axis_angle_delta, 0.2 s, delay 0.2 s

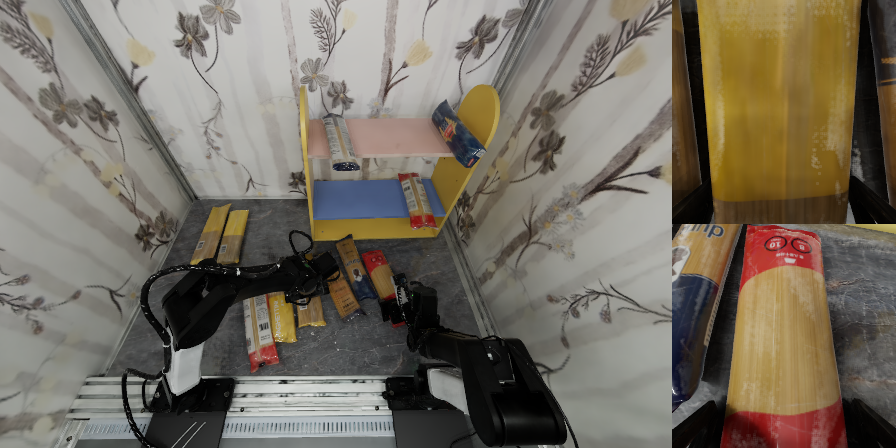R 266 -265 14, 72 23 -66, 31 -95 1, 93. L 293 29 15, 29 8 -95, 24 -97 -1, 94. Camera -58 -61 800, 64 -1 -77, -1 -100 1

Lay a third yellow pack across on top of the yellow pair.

right position: -0.6 0.0 -0.7; rotation: 0.07 1.00 -0.06 1.9; gripper: 3.3
left position: -0.1 0.1 -0.2; rotation: 0.56 0.83 0.05 0.8; gripper: 7.8
